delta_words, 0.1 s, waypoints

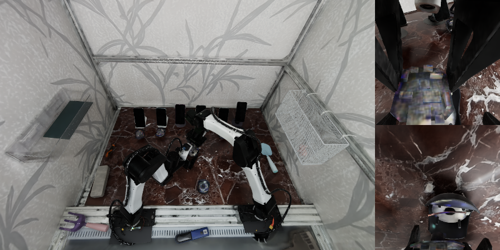R 53 780 477, -19 98 -8, 78 10 -62, 43. L 41 812 443, 64 31 70, 75 -3 -67, 87. Camera 854, 2 78 63, 100 -3 0

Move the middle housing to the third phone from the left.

R right 8 down 16 near 6 tipnear 3 cw 2 tipright 4 close 6 L down 6 away 2 tipaway 2 ccw 1 tipleft 1 close 3
